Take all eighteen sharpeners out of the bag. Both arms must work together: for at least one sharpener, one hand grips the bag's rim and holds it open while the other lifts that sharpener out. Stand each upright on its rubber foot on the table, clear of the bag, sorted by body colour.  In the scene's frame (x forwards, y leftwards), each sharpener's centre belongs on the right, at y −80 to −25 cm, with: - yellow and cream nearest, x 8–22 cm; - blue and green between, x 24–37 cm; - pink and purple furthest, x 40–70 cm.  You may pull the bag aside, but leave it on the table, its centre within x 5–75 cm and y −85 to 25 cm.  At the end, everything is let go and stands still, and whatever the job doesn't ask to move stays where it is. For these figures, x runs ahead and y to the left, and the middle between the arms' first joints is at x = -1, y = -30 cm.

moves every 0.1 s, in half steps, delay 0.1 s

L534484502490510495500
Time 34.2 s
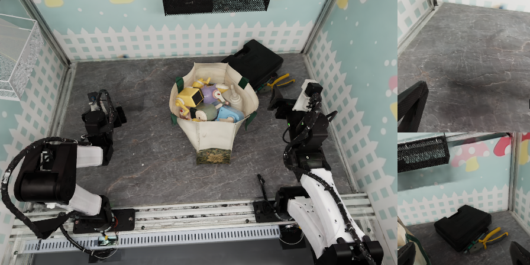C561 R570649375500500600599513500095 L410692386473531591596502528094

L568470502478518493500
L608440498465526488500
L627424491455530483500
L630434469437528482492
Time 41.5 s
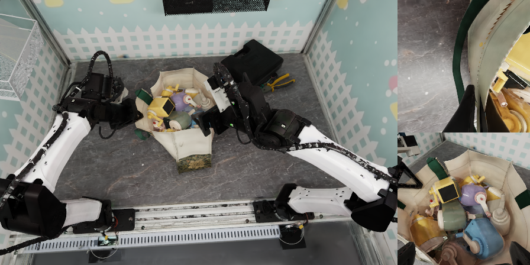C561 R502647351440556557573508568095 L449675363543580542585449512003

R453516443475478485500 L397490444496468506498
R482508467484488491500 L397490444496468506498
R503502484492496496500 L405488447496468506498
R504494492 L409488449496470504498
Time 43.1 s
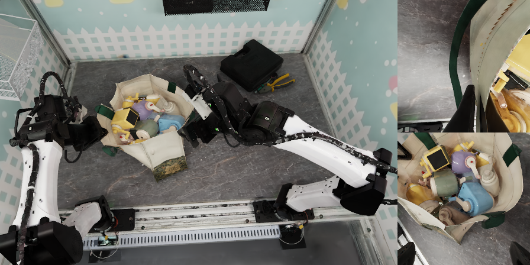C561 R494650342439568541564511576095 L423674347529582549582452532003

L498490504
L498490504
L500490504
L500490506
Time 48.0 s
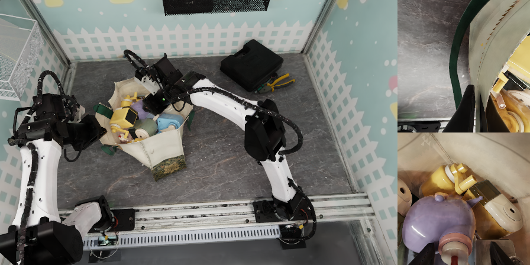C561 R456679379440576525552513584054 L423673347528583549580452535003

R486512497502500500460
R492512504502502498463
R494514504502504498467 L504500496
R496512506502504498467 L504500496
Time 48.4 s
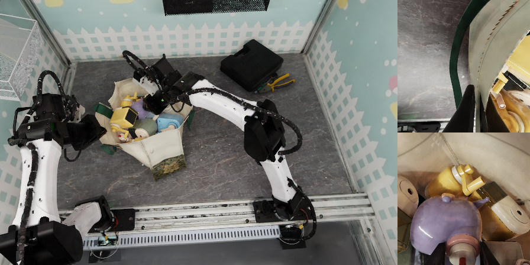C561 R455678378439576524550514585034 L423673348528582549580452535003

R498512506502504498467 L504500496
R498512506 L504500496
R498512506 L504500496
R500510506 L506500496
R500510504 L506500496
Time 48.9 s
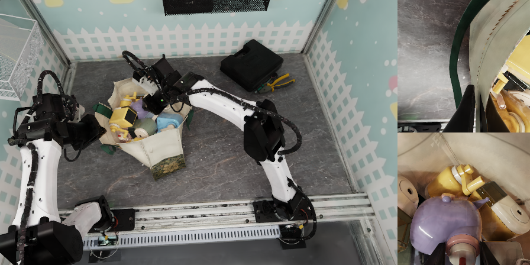C561 R454679378439575524550514585034 L422673348527583549581453535003

R502510504 L506500496
R502510504 L506500496
R502510504 L506500496
R502510504 L506500496
R502510504 L506500496
R502510504 L506500496
R502510504 L506500496
R502510504 L506500496
R502510504 L506500496
R510488503 L506500496
R520464503 L506500496
R530430506504504498490 L506500496
R539398510510506499490 L504500496
R554360509520508499490 L502504494
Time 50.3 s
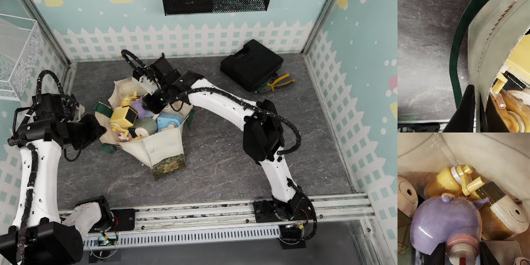C561 R455677379441576526552512585034 L423672348529581551580450534003

R566330508528508500490 L496510494494500504498
R580316506536508500490 L494512492494500506498
R592296505542510502490 L492512494494500506498
R580324496534506506490 L492512494494500504498
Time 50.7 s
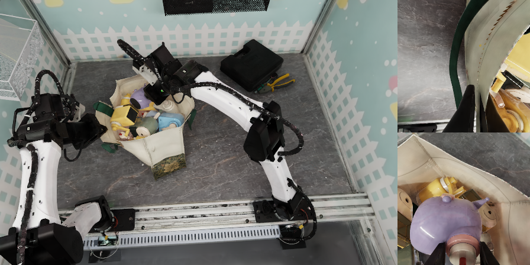C561 R459665383446575538557500582034 L424672348530580552579449533003

R561358489524502509490 L492512494494500504498
R543396482514498509490 L494512492494500504498
R533422480508496506490 L494512494494500504498
R529426480506496508490 L494512494494500504498
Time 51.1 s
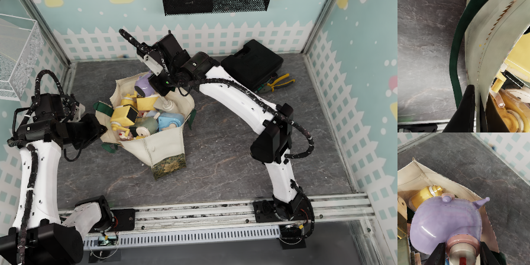C561 R465655385448572547560491580034 L423672348530580551580449533003

R525424479505494510490 L496510494494500504498
R521424481505496512490 L498508494
R519430483507496512490 L500506494
R511444485505496510490 L500504496
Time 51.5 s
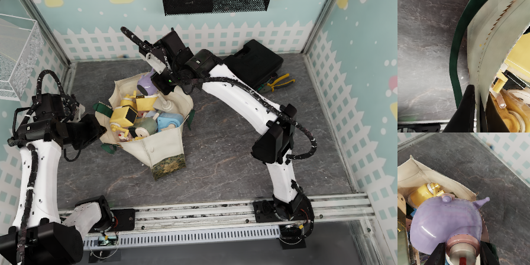C561 R467652384449572547560490580034 L423672348528581551581451533003

R503472490502496506490 L502504496
R494502498 L502502496
R494524502 L502502496
R496526504496500496490 L502502496
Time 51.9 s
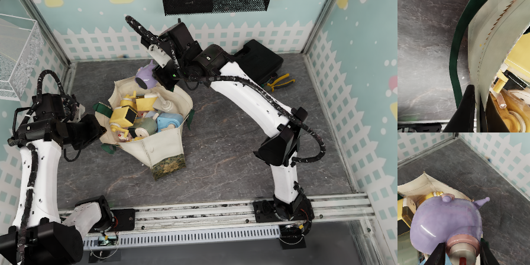C561 R469642382444566549559491580034 L422673348528582550581452533003

R494524506 L502502496
R496524506 L502502496
R496524506 L500502496
R496522506 L502502496
R496520506 L502502496
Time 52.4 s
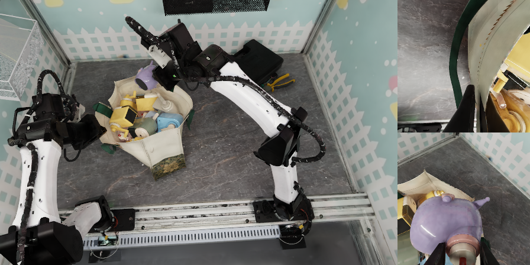C561 R469643382444567548559491580034 L422673348528582550581452533003

R496512504 L502502496
R498504502
R498496502 L502502496
R500494502 L502502496
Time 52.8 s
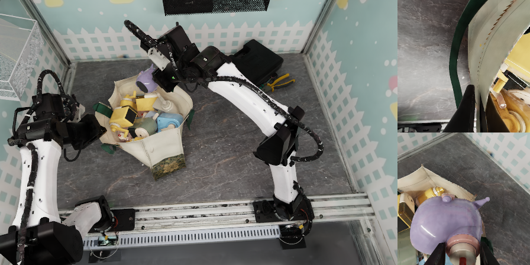C561 R468646382445569547558491581034 L422673348528582550581452533003

R500494502
R500496500
R500496500
R500496500
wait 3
R529486512503490510490
R559474523505482520490
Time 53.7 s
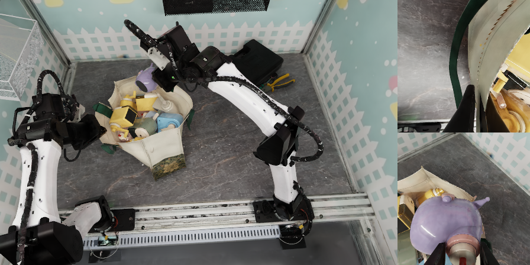C561 R468646382445568548558491581034 L423673348528582550581452534003

R604466536517472527490
R628432537532464536490
R639430526548460533490
R633446515557458525490
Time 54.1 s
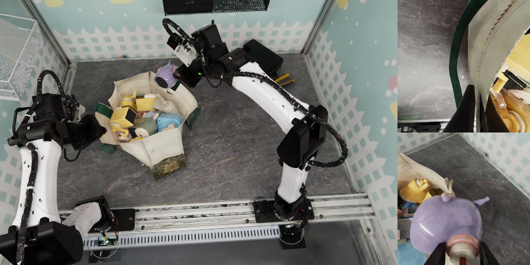C561 R487649391436562545554494584034 L423673348528582550581452534003

R619470515565462514490
R611486512572464508490
R609494512574470498490
R613492512579474492490
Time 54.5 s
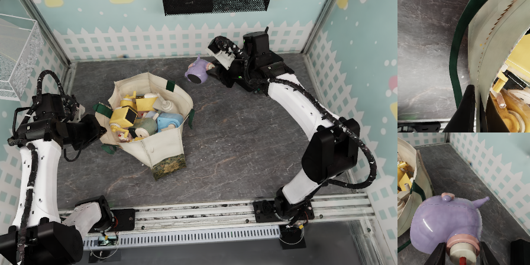C561 R512654397430549552546476585034 L423673348528582550581452534003

R615486516581480486490
R617488517581486481490
R617492519578492474490
R619494521574496468490
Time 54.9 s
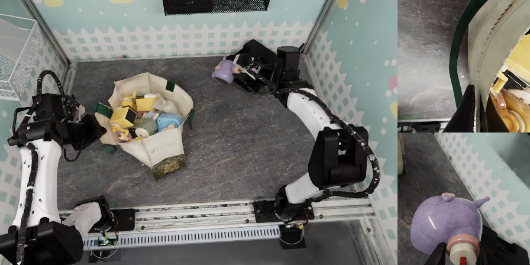C561 R536661403433537564542448574033 L423673348528582550581452534003

R623494523570500464490
R625498523566504460490
R627508523558508457490
R629522523552510457490
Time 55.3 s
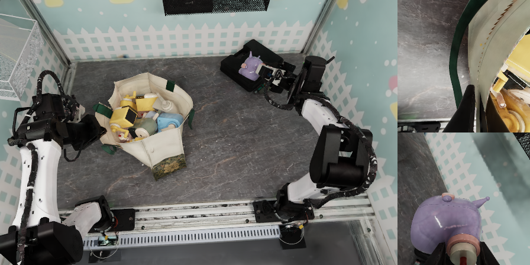C561 R560663408444526578534421551033 L423673348528582549581452534003

R631530519545514454490
R633532515543516452490
R632534509539518452490
R630536505537518450490
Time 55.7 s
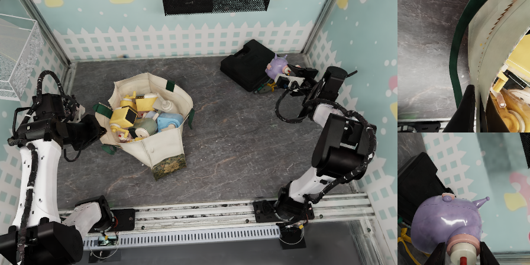C561 R585670412460520589521407530033 L423673348528582549580452534003

R612558498531516456490
R596574495526514459490
R552596493518506471490
R518604495513500481490
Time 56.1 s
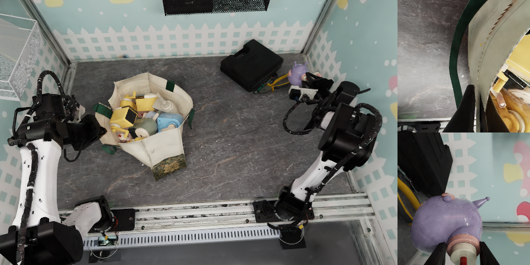C561 R605682412475516596505402518033 L423673347528582549580452534003

R496590496513496487490
R492572498513494491490
R492550500513494491490
R490538499510494493490
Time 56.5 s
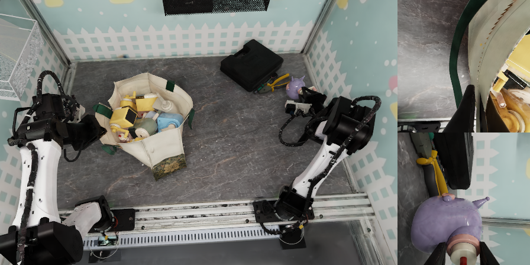C561 R608700412477516596500401517033 L423673347528582549580452535003

R488532499508494494490
R488534497504494498490
R488532497
R490528495496496504490
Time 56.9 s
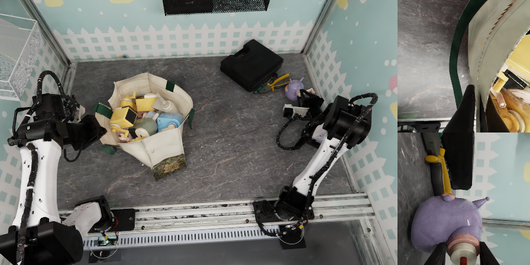C561 R607703412477511597496401510033 L423673347528582549580452535003

R490528495492498506490
R490528495492498506490
R490528497492498506522
R492526496492498506522
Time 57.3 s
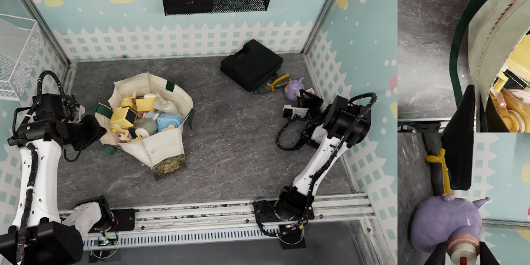C561 R607703412476509597495400508034 L423673347528582549580452535003

R494526496490498505520
R496518496492498506500
R494514498494498504500
R496510498
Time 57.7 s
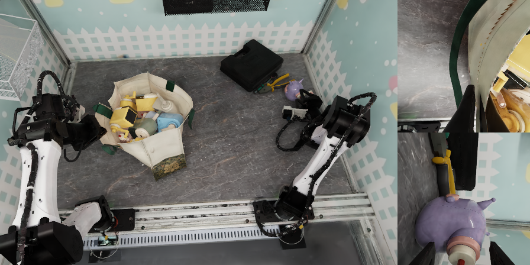C561 R607705412476511596496401511054 L423673347528582549580452535003

R496506498
R501502482
R508498466
R513482441
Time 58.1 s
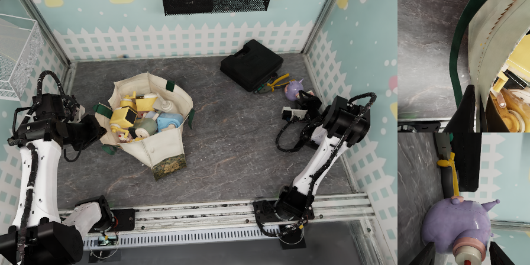C561 R606707410475513596497401513054 L423673347528582549580452535003

R526462423
R524430421
R522400431506498494500
R510412461508496494500
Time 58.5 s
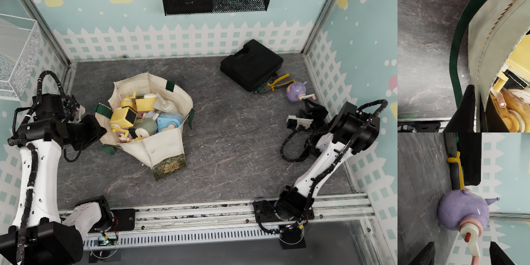C561 R610705398477515596500401516054 L423673347528582549580452535003

R501446480506494496500
R496486494
R496498496
R500494498
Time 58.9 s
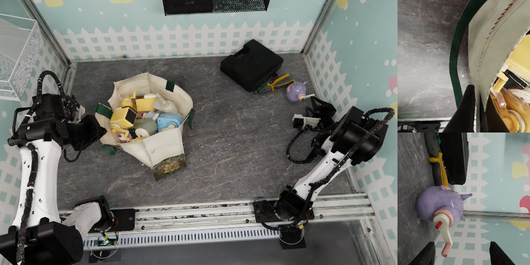C561 R611696395475513596498401513054 L423673347528582549580452535003

R502492498
R502492498
R502490498
R502490500
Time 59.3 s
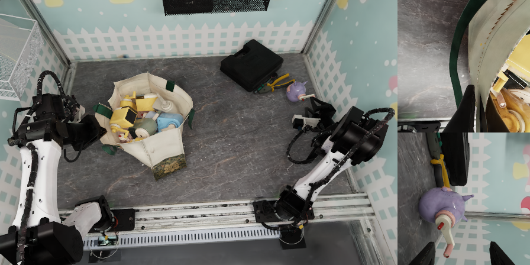C561 R611697395474513596499401513054 L423673347528582549580452535003

R502490500
R502490500
R500492500
R500494500
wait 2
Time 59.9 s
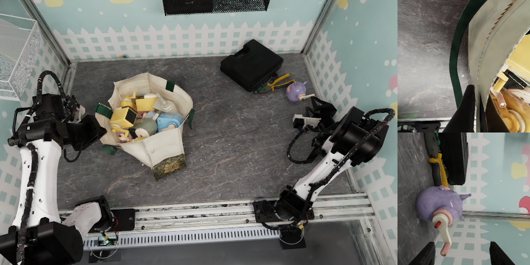C561 R611695395475512596498401512054 L423673347528582549580452535003

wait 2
R471472508494496508500
R443444517489490515500
R401434520480484529500
R371450523470480540500
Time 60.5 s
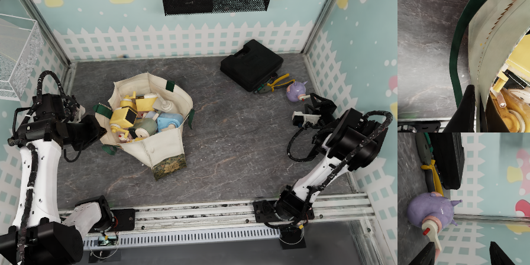C561 R606689396471512595499401512054 L423673347528582549580452535003

R359478516455480548500
R359490508447482551500
R362486498443484549495
R362482492441486547495
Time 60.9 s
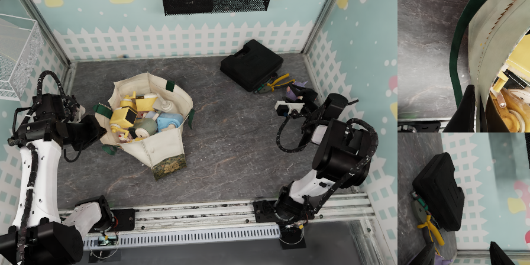C561 R580680397453519586513405528053 L423673347528582549580452535003

R361480482437490545500
R361478476434492542500
R365474472430496538500
R367468473426498534500
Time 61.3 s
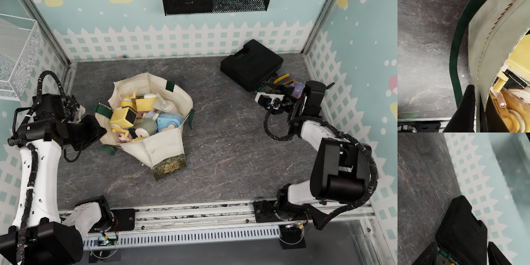C561 R555674393438528573525419553050 L423673347528582549581452534003

R369462473422504530500
R371460471420508526500
R374460469419516517500
R376464469419520512500
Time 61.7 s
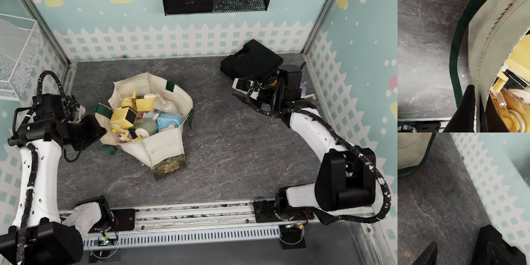C561 R530664387429540558531443577050 L423673347528582549581452534003

R373478471420528500500
R373500473420532490500
R374528469427538476500
R378540465438540464500
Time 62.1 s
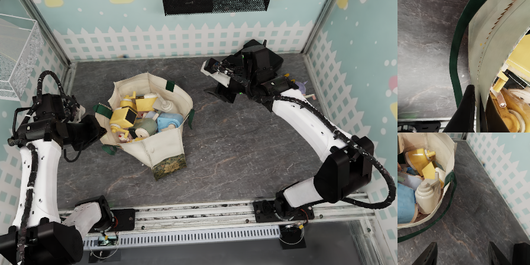C561 R505653381429555545534471589050 L423673347528582549581452534003

R386562466454542457500
R392576468469542452500
R429584486482536459500
R458578508490530467500
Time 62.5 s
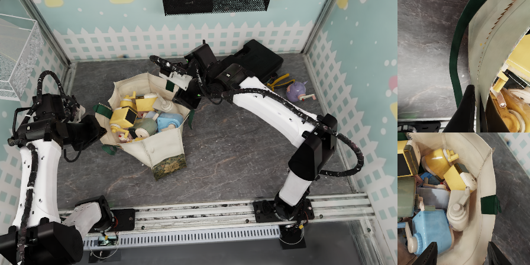C561 R481658372445574538539483590050 L423673347528582549581452534003

R493554520497524480500
R502522528503520490500
R499504520504512496500
R495502516502508498500
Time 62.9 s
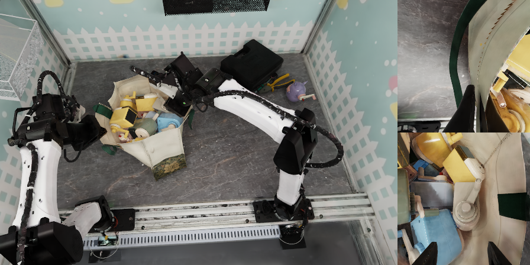C561 R478666372457581539545482588050 L423673347528582549581452534003

R493502514
R491502512
R491506510
R496508506
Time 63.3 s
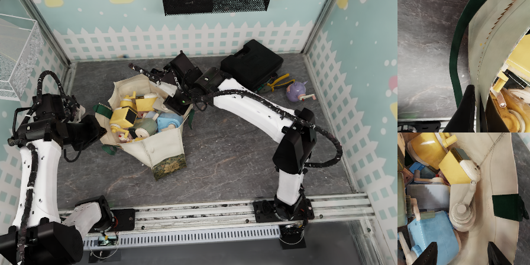C561 R478666373457581541547481586050 L423673347528582549581452534003

R498506504
hold
hold
hold
